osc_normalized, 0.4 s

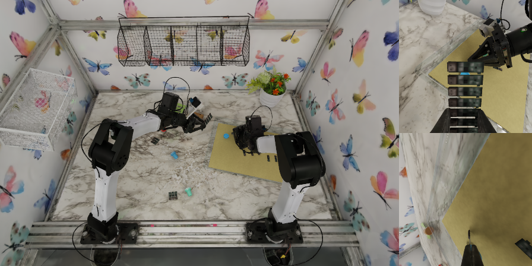R 430 -202 36, 66 29 -69, -64 -27 -72, 1. L 428 -39 117, 14 -87 -47, -92 -29 27, 31. Camera -142 -29 878, 57 0 -82, 0 -100 0

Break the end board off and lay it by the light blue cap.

[-0.046, -0.008, 0.056, -0.013, -0.026, 0.015, 0.67, 0.000, 0.000, 0.000, 0.000, 0.000, 0.000, 0.57]
